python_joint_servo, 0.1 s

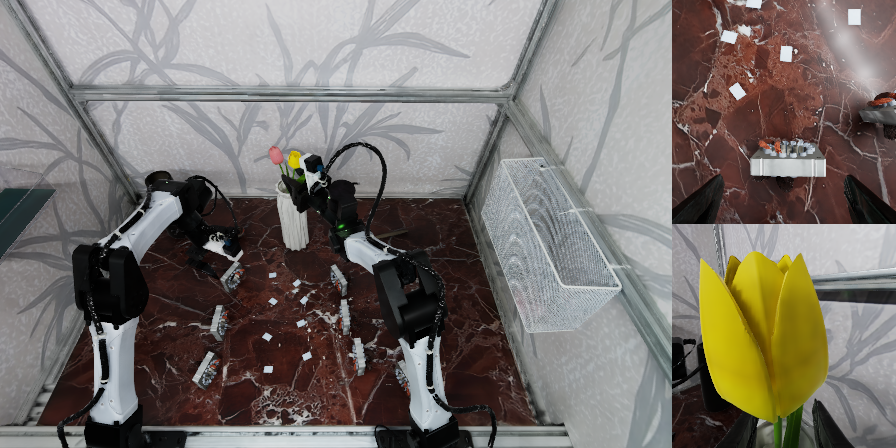R joints 23 124 89 43 -21 3, 553 -5 282, 70 70 14, 71 -70 -1, 40. L joints -8 131 119 -83 24 112, 410 176 100, -16 -39 -91, -88 47 -5, 87. Camera -102 -110 867, 64 -1 -76, 0 -100 1
right.servo_j([0.397, 2.161, 1.552, 0.750, -0.373, 0.050])
right.gripper.move(0.040)
left.servo_j([-0.139, 2.283, 2.082, -1.454, 0.427, 1.962])
left.gripper.move(0.087)

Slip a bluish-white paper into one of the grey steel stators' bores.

right.servo_j([0.373, 2.067, 1.407, 0.802, -0.397, 0.054])
right.gripper.move(0.050)
left.servo_j([-0.143, 2.333, 2.027, -1.398, 0.424, 1.957])
left.gripper.move(0.088)
